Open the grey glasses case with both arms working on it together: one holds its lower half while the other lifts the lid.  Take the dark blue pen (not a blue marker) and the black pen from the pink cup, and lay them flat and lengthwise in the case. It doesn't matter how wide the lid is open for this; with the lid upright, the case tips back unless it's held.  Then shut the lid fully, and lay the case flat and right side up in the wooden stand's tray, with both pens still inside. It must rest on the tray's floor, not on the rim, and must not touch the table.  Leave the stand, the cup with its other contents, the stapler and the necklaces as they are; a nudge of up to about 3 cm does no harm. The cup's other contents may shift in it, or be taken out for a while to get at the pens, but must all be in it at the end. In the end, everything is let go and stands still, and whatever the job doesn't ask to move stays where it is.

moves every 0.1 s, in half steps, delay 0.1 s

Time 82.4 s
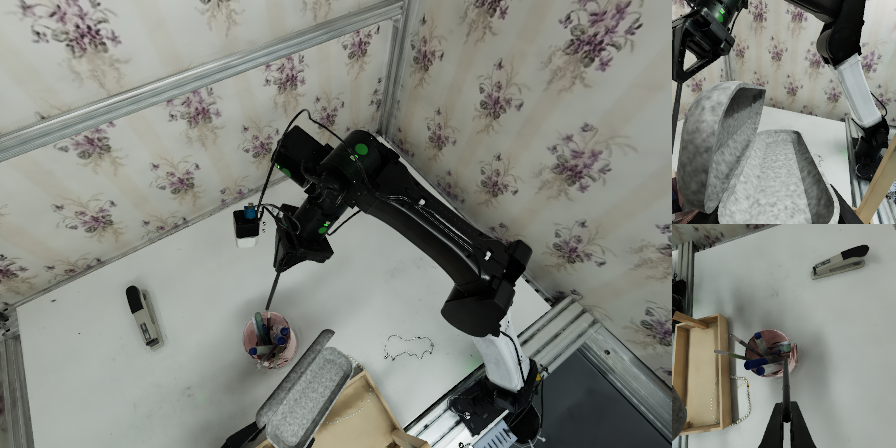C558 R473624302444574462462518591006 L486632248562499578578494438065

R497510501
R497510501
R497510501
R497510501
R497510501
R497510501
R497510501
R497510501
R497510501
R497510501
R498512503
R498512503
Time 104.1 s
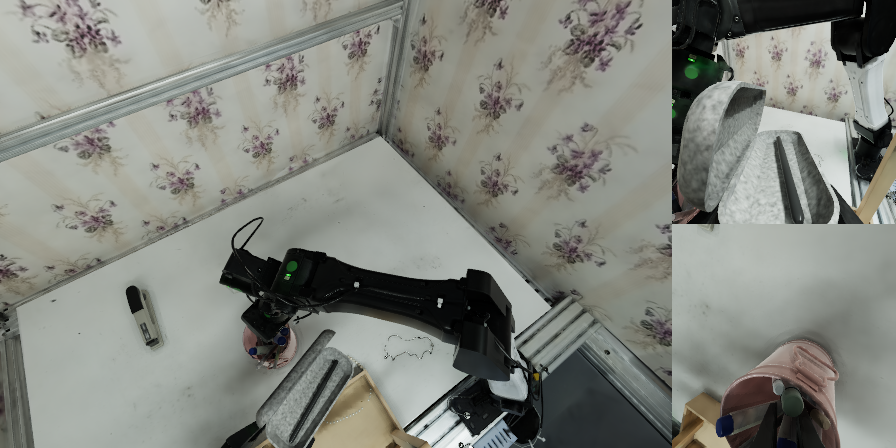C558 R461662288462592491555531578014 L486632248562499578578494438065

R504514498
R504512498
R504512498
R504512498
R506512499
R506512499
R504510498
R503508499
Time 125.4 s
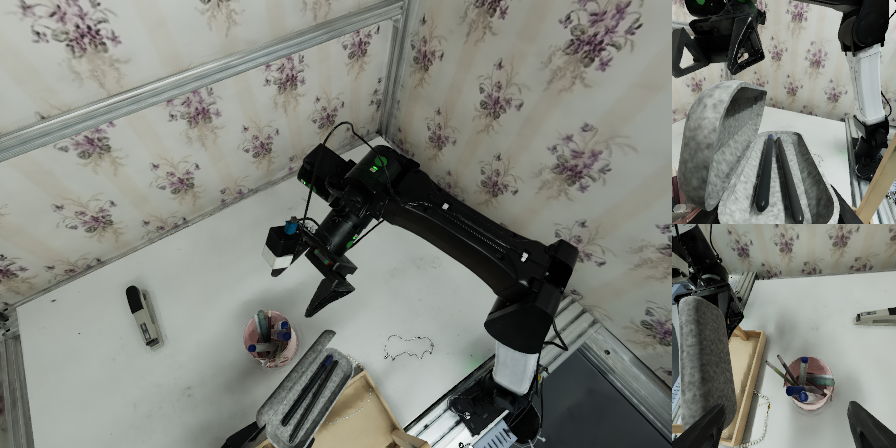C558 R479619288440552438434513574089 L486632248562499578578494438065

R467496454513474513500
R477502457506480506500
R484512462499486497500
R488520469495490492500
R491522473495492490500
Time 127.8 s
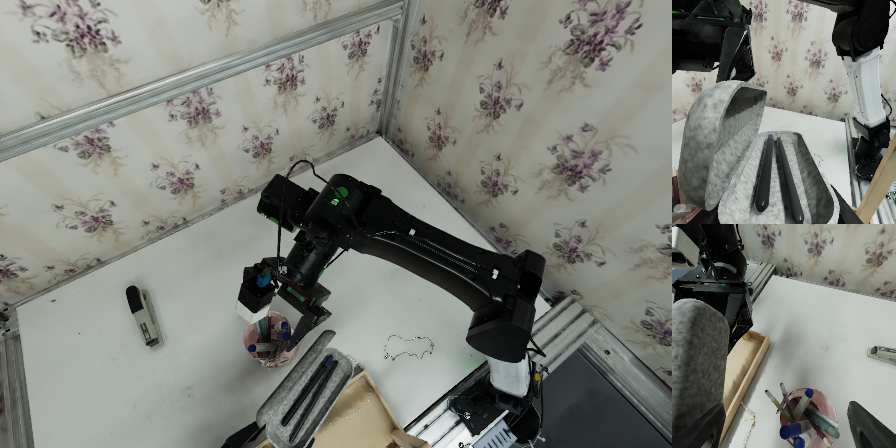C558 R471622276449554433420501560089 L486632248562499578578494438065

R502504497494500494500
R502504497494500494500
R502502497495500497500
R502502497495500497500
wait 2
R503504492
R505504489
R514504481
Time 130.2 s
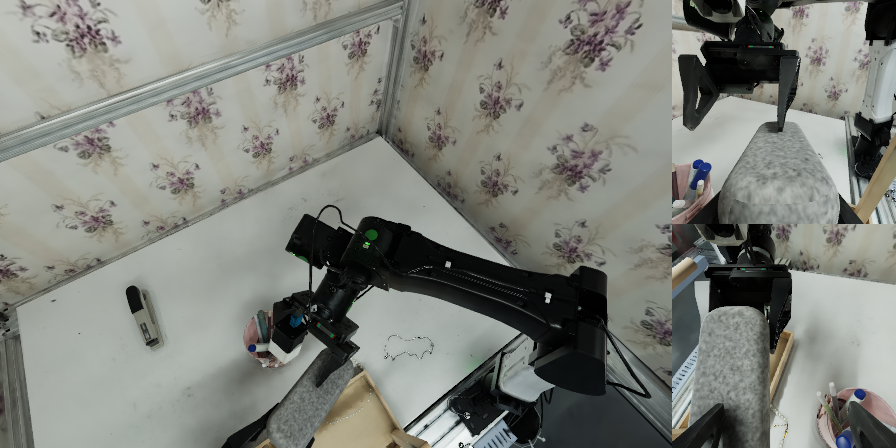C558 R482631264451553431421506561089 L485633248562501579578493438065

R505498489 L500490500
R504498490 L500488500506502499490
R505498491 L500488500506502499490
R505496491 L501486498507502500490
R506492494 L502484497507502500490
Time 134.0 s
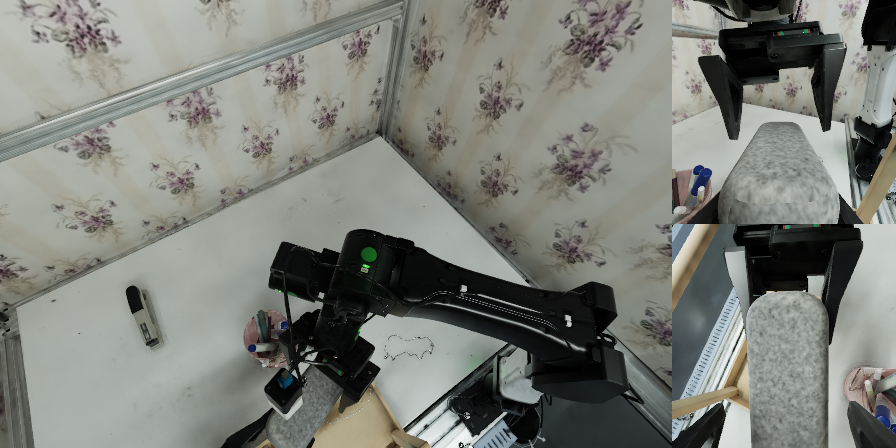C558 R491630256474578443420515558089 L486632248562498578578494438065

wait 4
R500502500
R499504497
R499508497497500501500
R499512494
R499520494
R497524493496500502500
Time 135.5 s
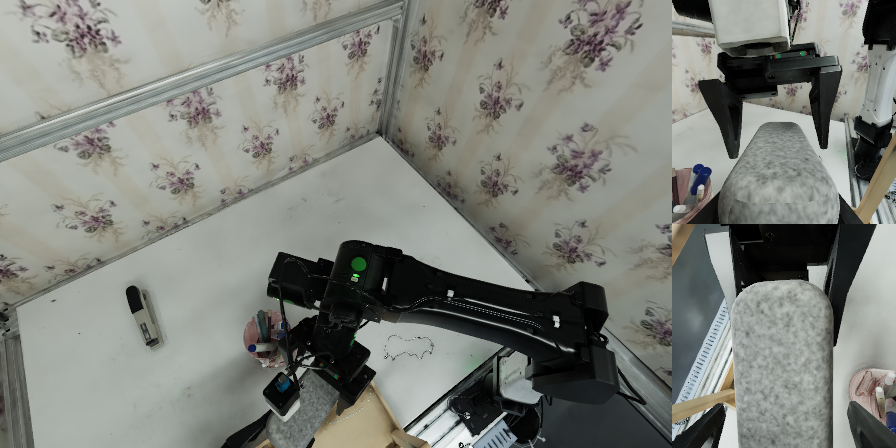C558 R490635255475578442420517558089 L486632248562499578578494438065

R500500493497500508500
R501498494497500508500
R501496494497500508500
R503492492497500508500
R504490493499500506500
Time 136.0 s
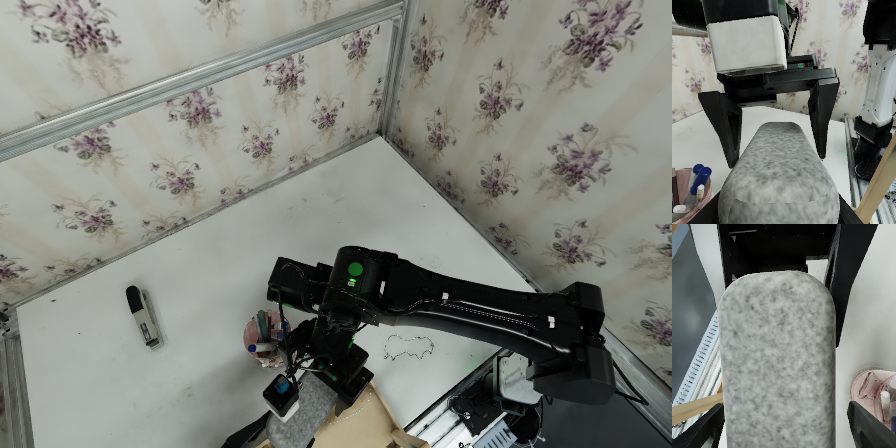C558 R490638255475578442420517558089 L486632248562499578578494438065

R504488493499498506500
R504486493499498506500
R504486493497500508500
R503486495497500508500
R503486495497500508500
R506488494499498506500
R506488494499498506500
R506488494499498506500
R503488495497500508500
R503488495497500508500
R503486495497498508500
R506488494499498506500
R506488494499498506500
R503488495497500508500
R503486495497500508500
R504488493497498508500
R506488494499498506500
R506488494499498506500
R506488494499498506500
R503486495497500508500
R503486495497500508500
R503488495497498508500
R506488494499498506500
R506486494499498506500
R503486495497500508500
R503486495497500508500
R503486495497498508500
R506488494499498506500
R506488494497498508500
R503486495497500508500
R503486495497500508500
R506488494499498506500
R506488494499498506500
R506488494497498508500
R503486495497500508500
R503486495497500508500
R506488494497498508500
R506488494499498506500
R506488494499498506500
R506486494499500506500
R503486495497500508500
R503488495497498508500
R503486495497498508500
R506486494497498508500
R503486495497500508500
R503486495497500508500
R503488495497498508500
R506488494499498506500
R506488494499498506500
R505486496497500508500
R503486495497498508500
R503486495497498508500
R503486495497498508493
R503488495497500508493
R503486495497500508486
R506488494499500506486
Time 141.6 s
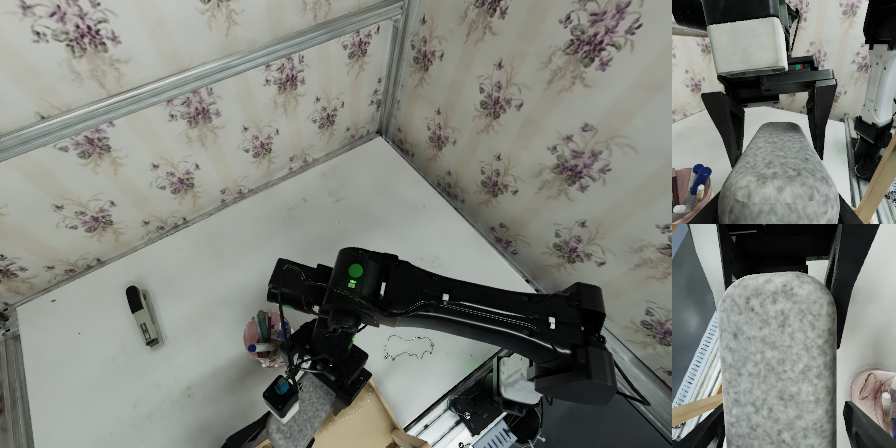C558 R490638255475578443420517558081 L486632248562499578578494438065

R503490495497498505486
R505494496498498503486
R503494495498498503486
R502494497498500503486
R502494497498500503493
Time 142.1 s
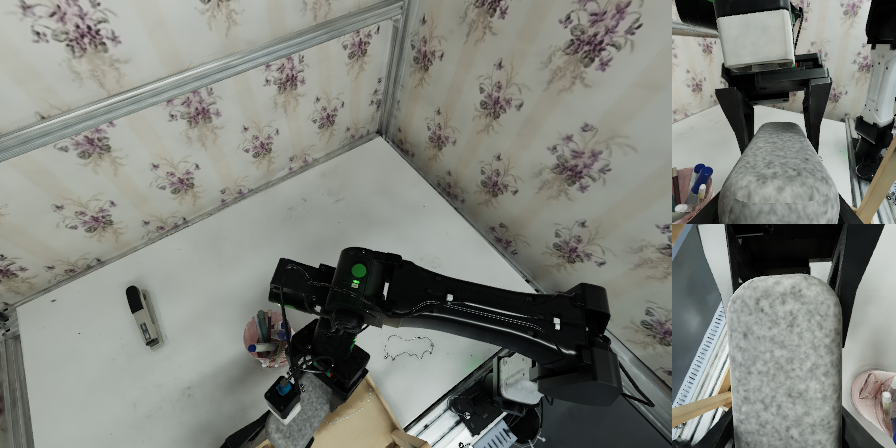C558 R490637255474578442420517558065 L485632248562499579578494438065

R502494497497500505493
R502494497497498505493 L503500499500500500529
R502494497 L503500499500500500529
R503494495 L500500500500500500525
R503494495
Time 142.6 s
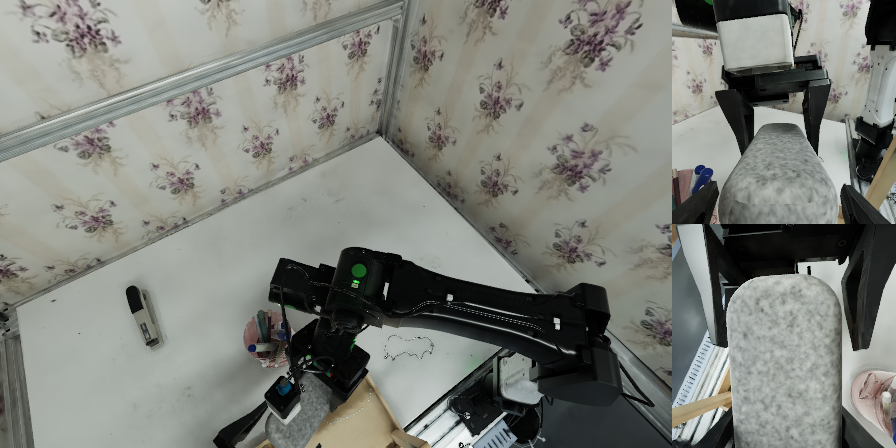C558 R490637255474578442420517558065 L485632248562498579578494438092

R502494497
R502494497 L500506500
R503494495 L493506496
R503494495 L486504489
R503494495 L471506475
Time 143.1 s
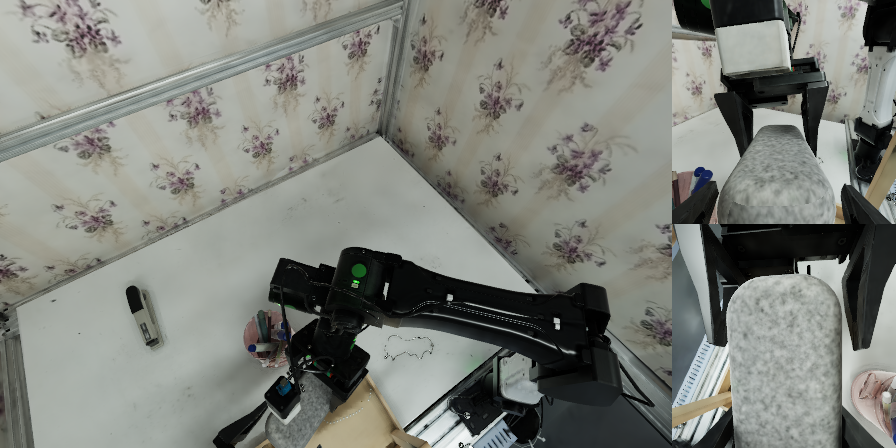C558 R490637255474578442420517558065 L485631248562497578578495438092

R502494497 L459514463492502502500
R502494497 L455526455487508502500
R502492497 L458542453480516502500
R504498498499502502490 L468546457477522500500
R507506500502506501490 L478544460476524497500
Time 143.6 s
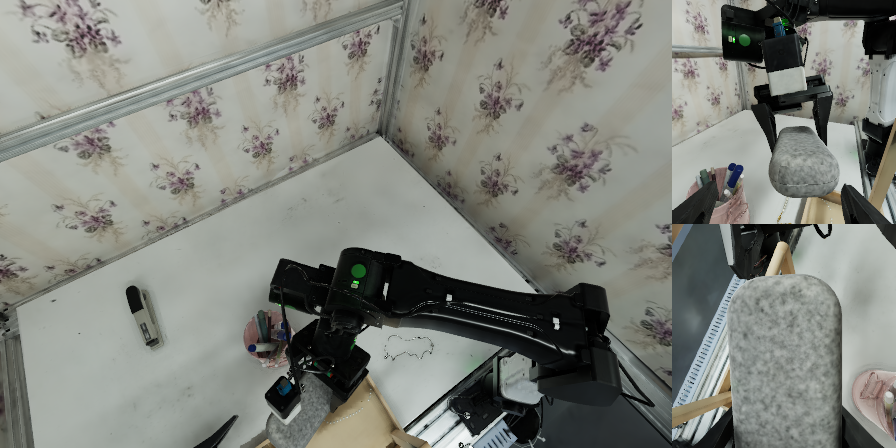C558 R491637255475578442420517558065 L473627242559495580581501441092

R512528507505514496490 L493532465482524496500
R517544518510524492490 L500520474486522496500
R519560523515530488490 L506512483490516496500
R516570527516534486490 L505506491493512496500
R512566526516532489490 L503506495495506497500
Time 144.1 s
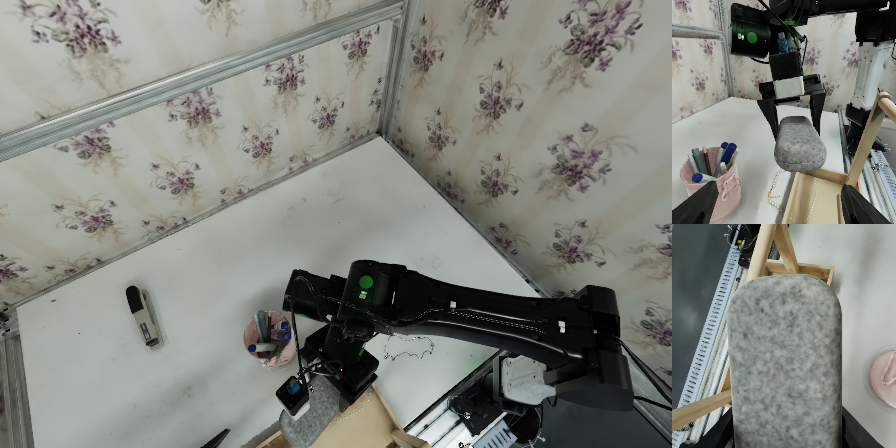C558 R495647256476581447428522566065 L471631237566500575575496434092

R517566522519534488490 L501504498495504497500
R523562519521538485490 L498504499
R531552514524542484490 L497504501
R534540514525546483490 L496504502
R514538492520542487490 L496504502
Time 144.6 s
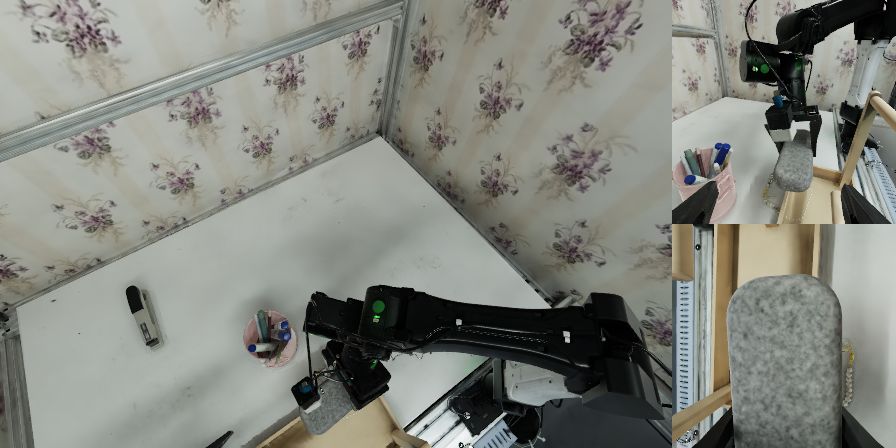C558 R503662257480589460447525581065 L471631237569500573573496432092

R495540471515534488490 L496504502
R485530474509524494490 L496504502
R477526476507518497490 L496504502
R476530478504514498490 L496504502
R481528486502510497490 L496504502
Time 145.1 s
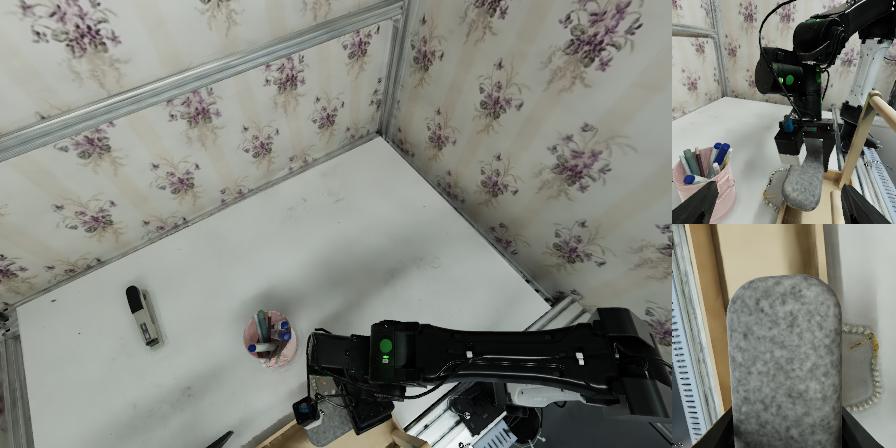C558 R505666251482593468460523589065 L471631237569500573573496431092

R484528481501506498490 L496504502
R484526483501506498490 L496504502
R486522489
R485522486
R487520487500502500490
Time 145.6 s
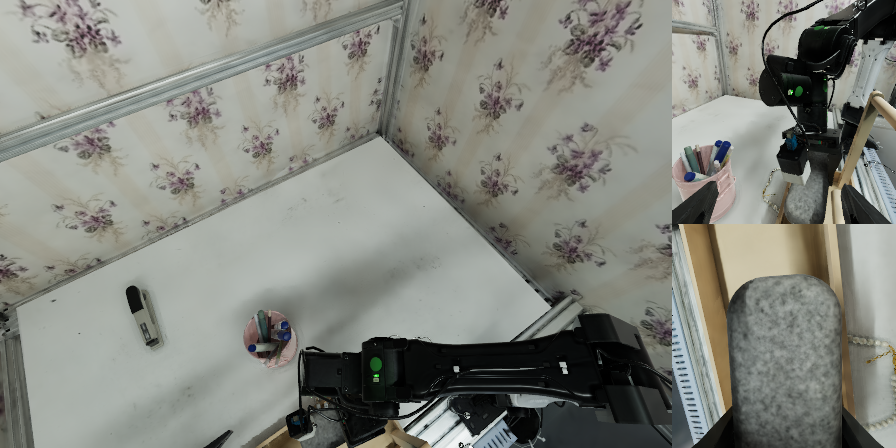C558 R503670246483593468462524589065 L471632237568501573573494432092

R487520487
R490518494
R491518492
R490518489500500500490
R490520486
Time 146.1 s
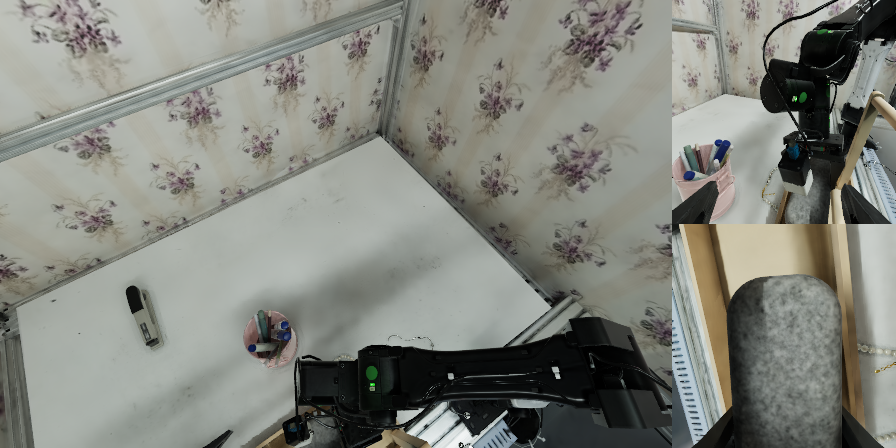C558 R502671244483593467462525589065 L471632237568501573573493432092

R490518489
R491514492
R490512496
R491510499
R493512500
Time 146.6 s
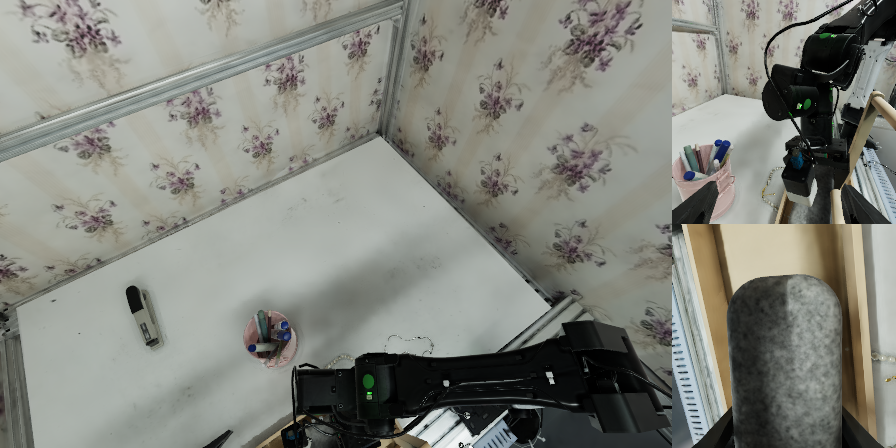C558 R501672242484593467462525589065 L471632237568501573573493432092

R494512501
R494512501
R494512501
R494512501
R494512501
R494512501
R494512501
R497510501
R497506501
hold
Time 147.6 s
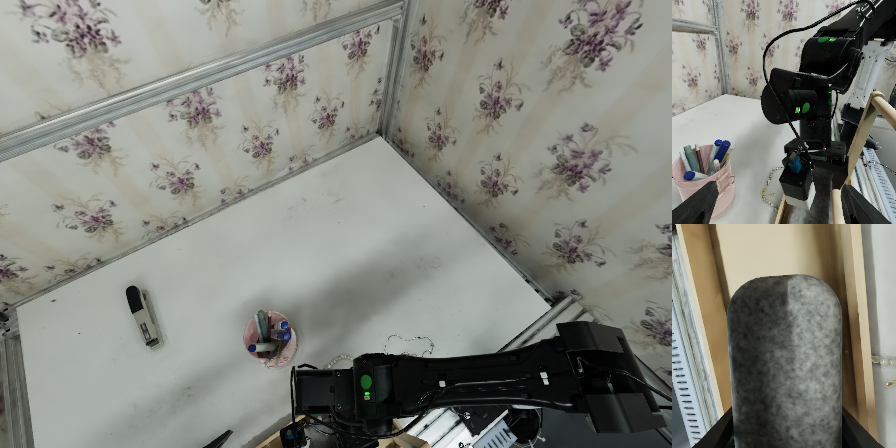C558 R501674242484593467462525589065 L471632237568501573573493432092

hold
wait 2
R497504501
R497508498499500502490
R497512498
R498516496498500503490
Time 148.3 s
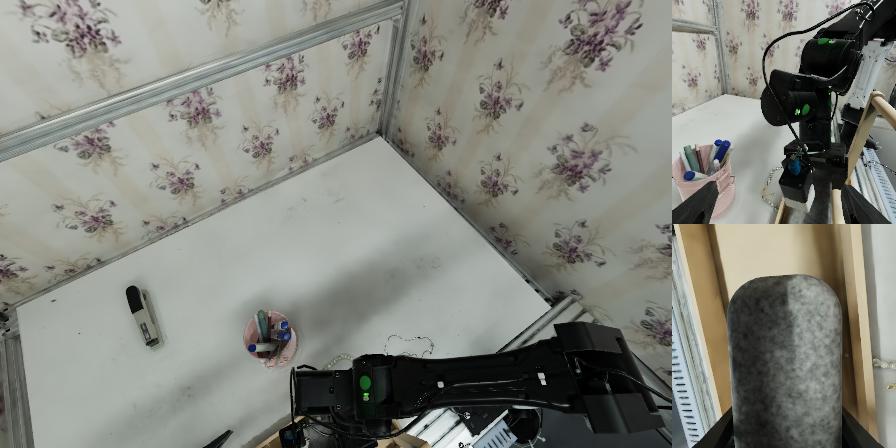C558 R500674242483593467462525589065 L471632237568501573573493432092

R499518494
R497514493495500504490
R496512495
R494512494
R497514493
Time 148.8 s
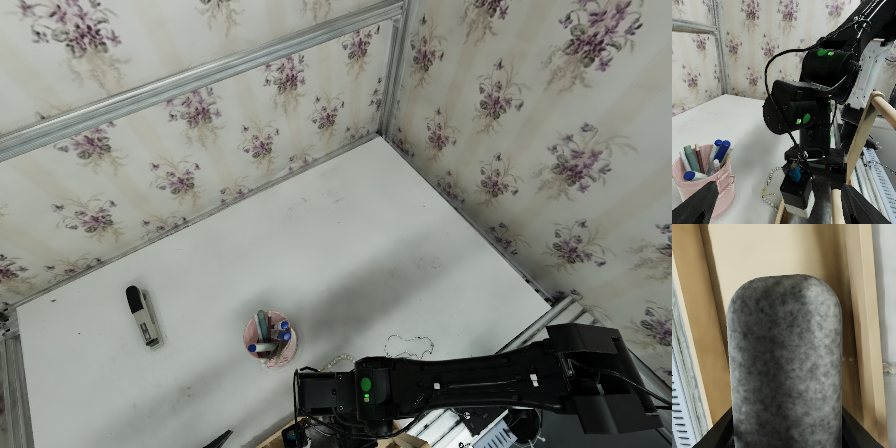C558 R500678241482593467462525589065 L471632237568501573573493432092

R498512492
R499512490
R499512490
R498510492
R500510493
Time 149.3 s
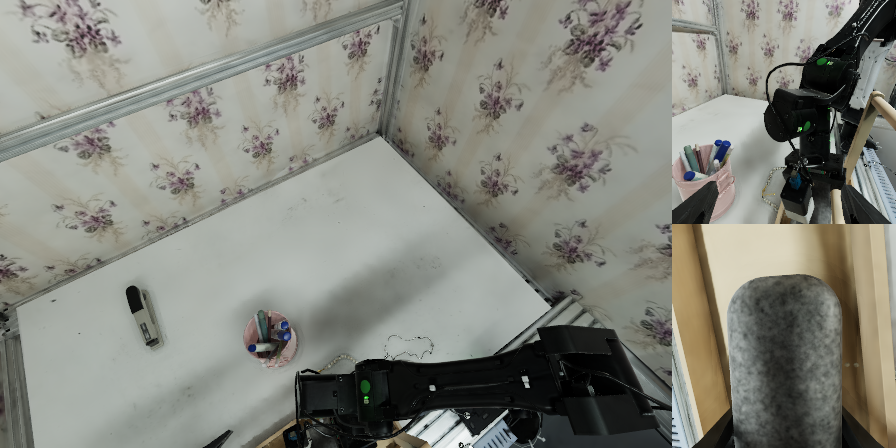C558 R500681241482592466462525589065 L471632237568501573573493432092

R498510492
R499512490
R501514491
R501514491
R500512493
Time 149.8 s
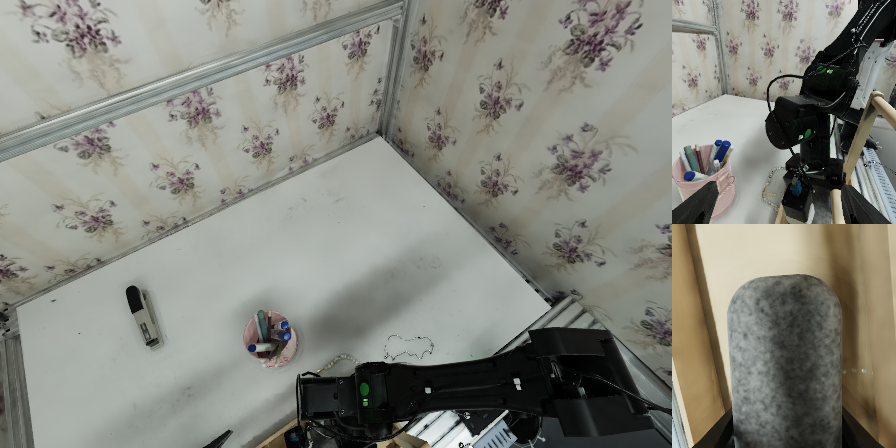C558 R501684240482592466462525589065 L471632237568501573573493432092

R498512492
R498512492
R500514493
R499514494
R500500500500500500490
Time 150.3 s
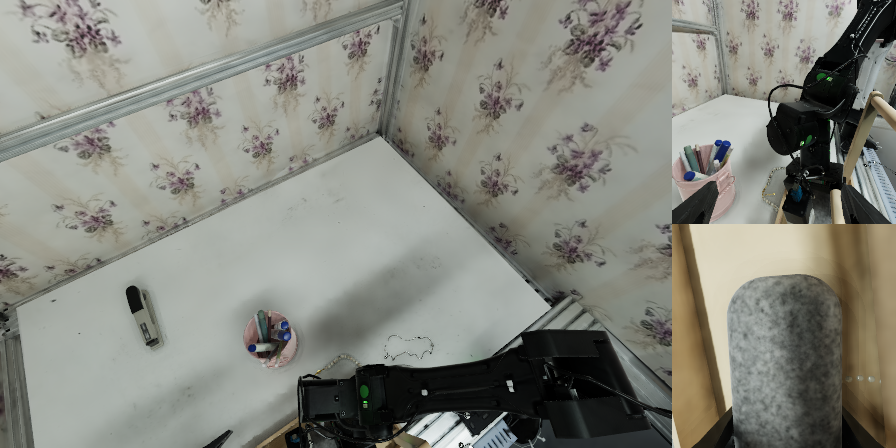C558 R500686240481592466462525589065 L471632237568501573573493432092

R500500500
hold
hold
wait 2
R503498499501500498514
R503496499500500500512
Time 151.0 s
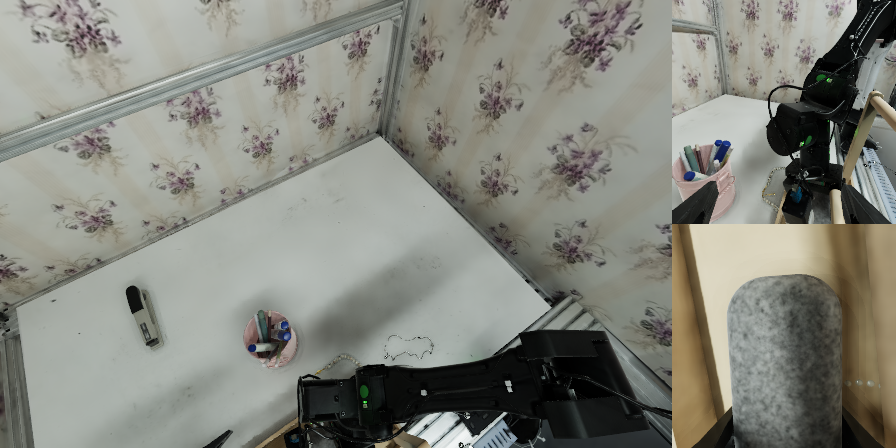C558 R500686239480592466461525589066 L471632237568501573573493432092

R503498499500500500509
R502500504
R501494506
R503490507
R501474510
R498458511
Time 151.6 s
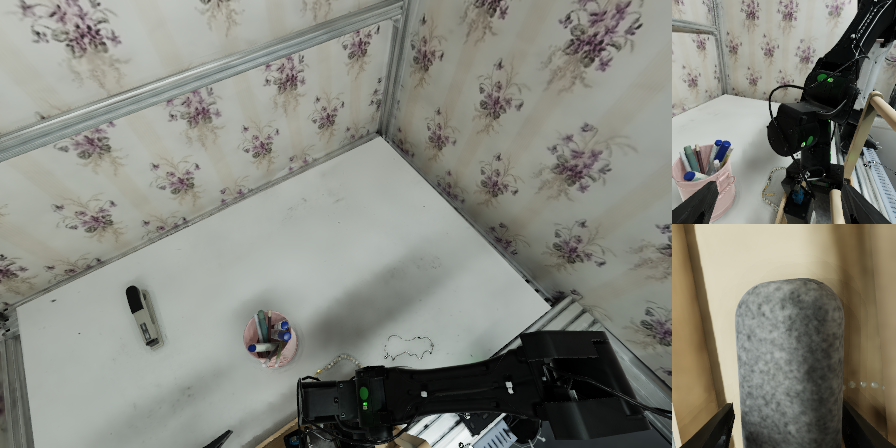C558 R500686239480592465461525589076 L471632237568501573573493432092

R495438516
R491420523
R499406547497498505500
R513402567493494503500
R527406578487490502500
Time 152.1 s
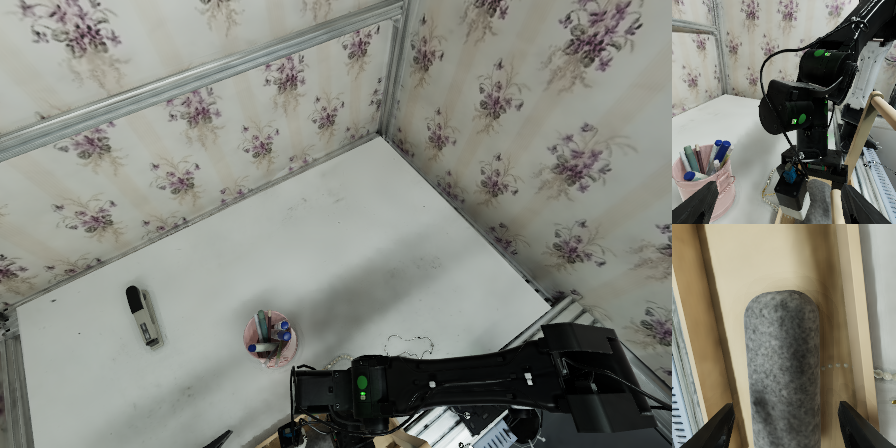C558 R498676243481592466463526589076 L471632237568501573573493432092

R540412572485486502500
R543430545485484502500
R537442523485484505500
R527458502490486505500
R516468493491488506500
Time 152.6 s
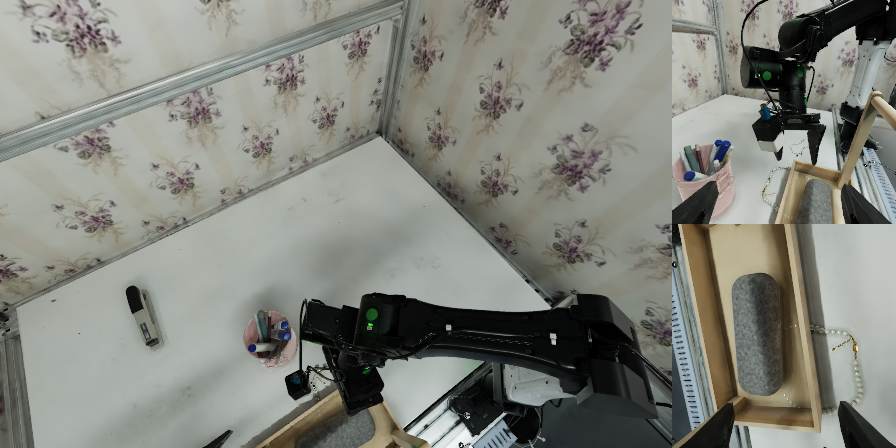C558 R502665257482590460462531587076 L471632237568501573573493432092

R507472493496492507500
R502472497495494509500
R499472497496496510500
R499474497496496510500
R498474499496498510500
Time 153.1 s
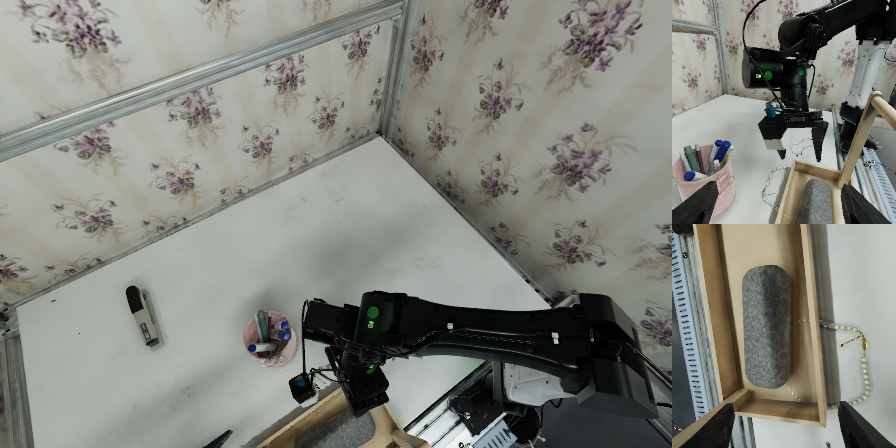C558 R504664256484589458459532585076 L471632237568501573573493432092

R498474499496498510500
R498474499496498510500
R498474499496498510500
R498474499496498510500
R499478497497498508500
R499486497
R499494497
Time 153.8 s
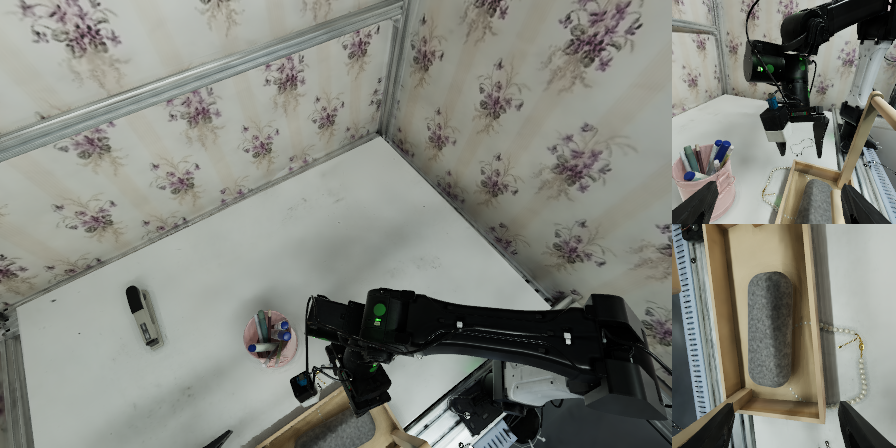C558 R504661256481588458458532585076 L471632237568501573573493432092

hold
hold
hold
hold
hold
